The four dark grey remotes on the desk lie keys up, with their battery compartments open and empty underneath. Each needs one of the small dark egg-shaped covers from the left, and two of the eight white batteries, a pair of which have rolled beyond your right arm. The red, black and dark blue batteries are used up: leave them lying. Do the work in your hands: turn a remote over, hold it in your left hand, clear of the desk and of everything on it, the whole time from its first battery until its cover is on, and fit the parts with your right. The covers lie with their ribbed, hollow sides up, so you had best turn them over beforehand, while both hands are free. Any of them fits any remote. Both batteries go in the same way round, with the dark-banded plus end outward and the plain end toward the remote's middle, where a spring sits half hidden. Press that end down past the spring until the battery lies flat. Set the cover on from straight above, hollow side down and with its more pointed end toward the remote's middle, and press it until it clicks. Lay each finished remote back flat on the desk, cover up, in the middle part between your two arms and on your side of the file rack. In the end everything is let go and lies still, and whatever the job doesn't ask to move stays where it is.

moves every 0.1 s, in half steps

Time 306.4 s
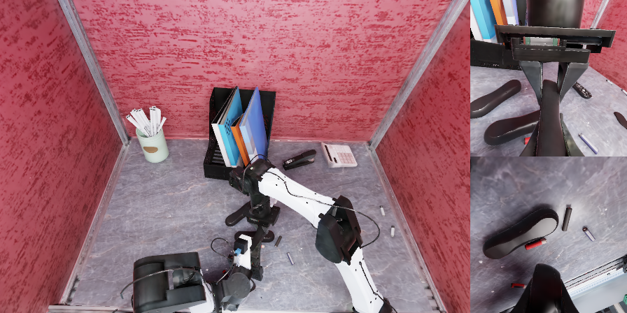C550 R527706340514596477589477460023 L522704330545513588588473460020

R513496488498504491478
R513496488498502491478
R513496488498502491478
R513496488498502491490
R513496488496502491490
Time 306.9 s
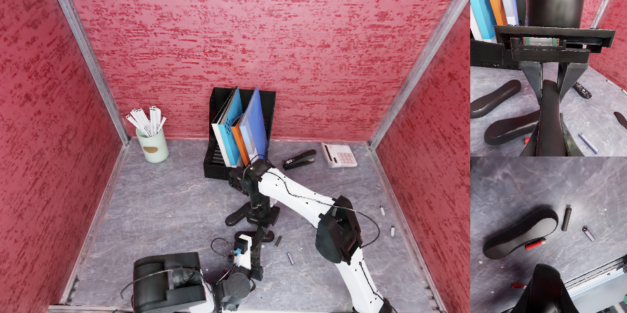C550 R527706340515596478588477459023 L522704330545513588588474459020

R511496488496502491490
R511496488495502493490
R510496490495502493490
R510496490495502493490
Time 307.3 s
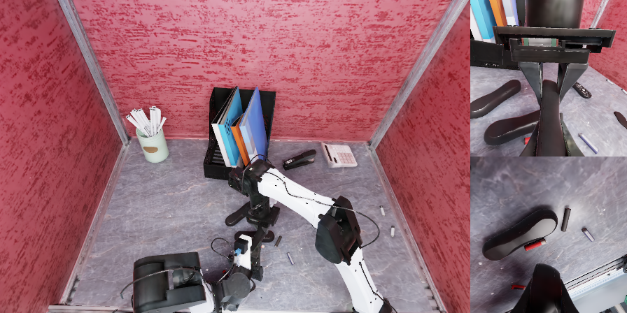C550 R527706340516596478588476459023 L522704330545513588588474459020

R510496490495502495490
R510496490495502495490
R510496490493502494490
R510496490493500494490
R510496490493500494490
R510496490493500494490
R510496490493500494490
R510496490495500497530
R510496490495500497530
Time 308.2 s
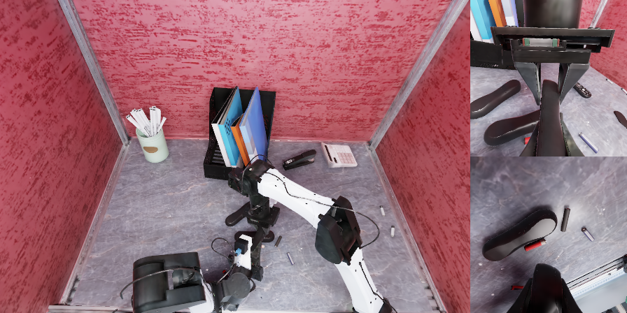C550 R527706340516596479587476457039 L522704330545513588587475459020

R510498490493500496524
R512496490493496496500
R513496488493494496500
R513496488493494496500
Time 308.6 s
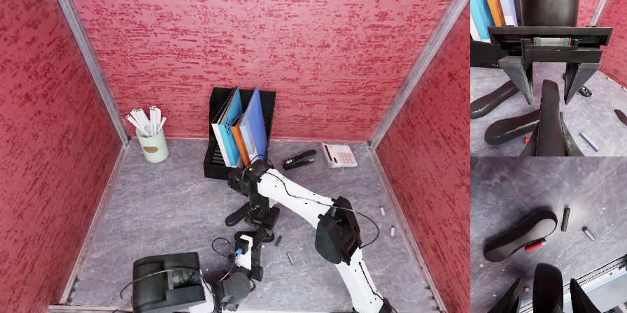C550 R527707340516596479587476456051 L522704330546514588588476458020

R510496490497496503523 L500500500481496463490
R508494491500498510523 L500498500466492431490
R503496495504500517512 L500500500448486399490
R489486506515500528500 L500498500438484380490
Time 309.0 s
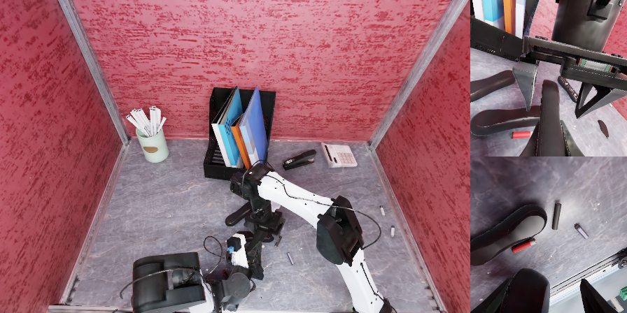C550 R530709335519594473586471459073 L522704329546514588577445468020

R475482523525502538500 L500498500434482369490
R461488539533504546500 L500500502430482367490
R456492544535504548500 L493510505435480382490
R453490547533502546500 L488518508440480397490
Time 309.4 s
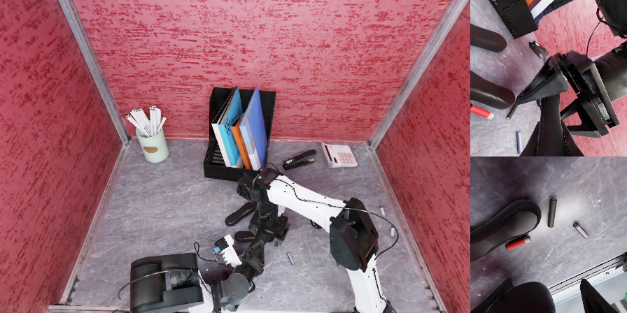C550 R532709333511596475588479457073 L524701328550510586527404495020

R453482549530502541484 L484522509457482434490
R453480549529500535484 L484526509471486465490
R457478548528500531491 L482532508482488490490
R462476543527500528500 L481534510489488504490
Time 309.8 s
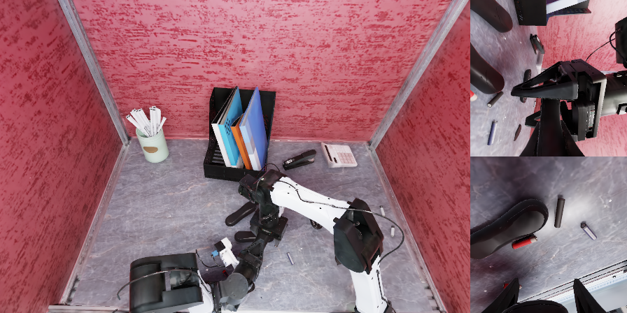C550 R531710334506597477588484456059 L525699328551508586501400508020

R462476543525500528500 L481536510492490509490
R464478543523500525500 L482536508493490513490
R467486540520500521460 L482536508495492515490
R472498535515500515460 L484534509497492514490
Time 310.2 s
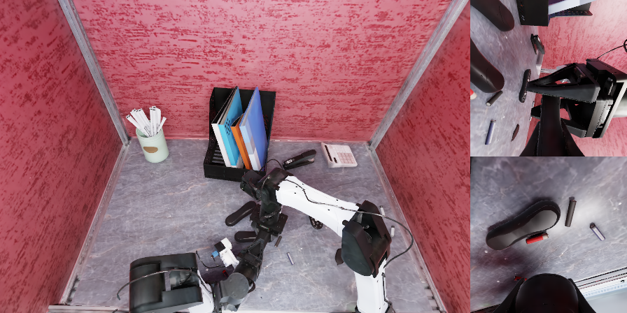C550 R528707336499599483589494456044 L525699328550508586500400510020

R480504524510500508460 L482532508497492514490
R482502525510502508460 L484530507497492514490
R485500523511502506460 L485528505496494511490
R488500520509502506490 L487526503496496511530
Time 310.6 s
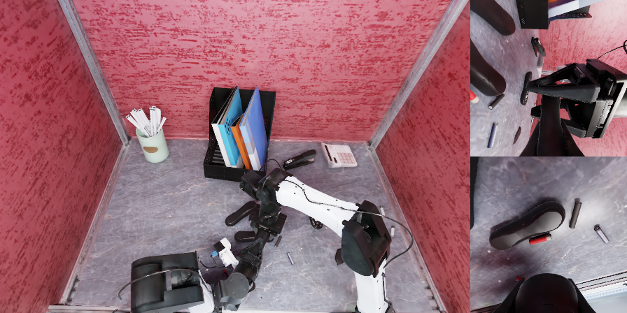C550 R527707337497599484590496457044 L524700329549509587501400509020

R490498518507504504490 L489526502496496509530
R493498515507504504490 L492520500496498507524
R503498505 L506496493
R506498501 L508494491500506498500
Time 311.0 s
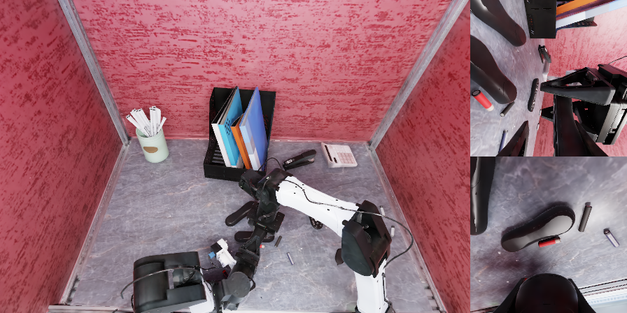C550 R525707339493599488589501455044 L521704331544513589505401512049

R506498499 L510494490502508500500
R519502525 L503494478502508500500
R533504548 L495492464502508500500
R544508571 L489488455502506500500
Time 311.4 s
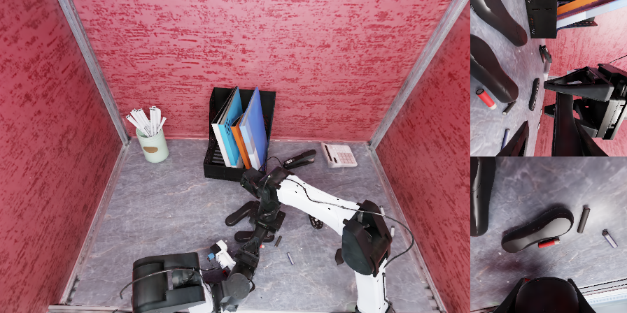C550 R527706342493599489589501454044 L520705328544515589507401513050

R552514591 L487484448
R543516587500500492490 L501474467517510524500
R527522567496500491490 L515454485536514544500
R509524543492498490490 L526444495541518548500
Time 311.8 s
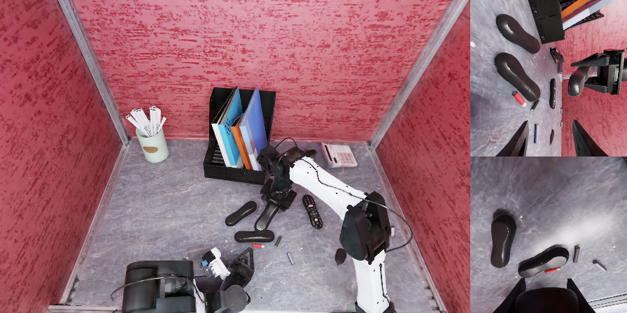C550 R536703360493600497585504447044 L515710324541520589532406507050

R508536539491500492490 L530444494550522564500
R513550546492504490490 L532444495554526573500
R514558542491506492490 L534442495550524564500
R510578539493508492490 L534442495554526573500
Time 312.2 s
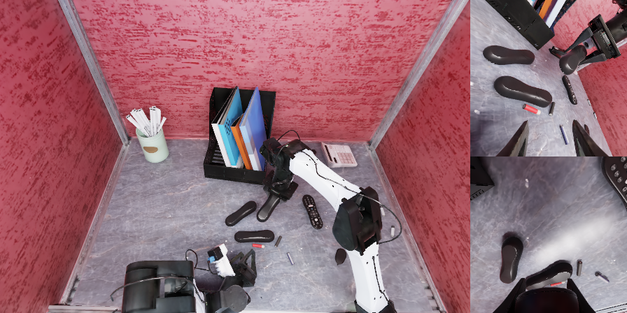C550 R540705369496600499582502443044 L514710324540521589569429485050

R504594531495510493490 L534442495558528582500
R493588525497508495490 L534442493551526566500
R490598520497510495490 L534442493547524559500
R490600516497510497490 L534442493543522550500
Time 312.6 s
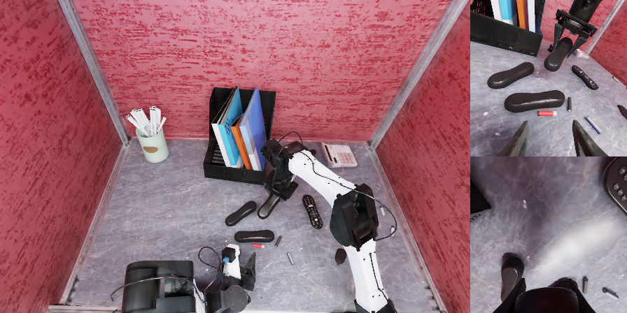C550 R542711374499600502579502439044 L514710324540521589590470467050

R491598512497508497490 L536442493540522543500
R489592512497508497490 L536440493536522534500
R488586510496506499490 L536440493532520523500
R487572501494504499490 L536440493523516507500
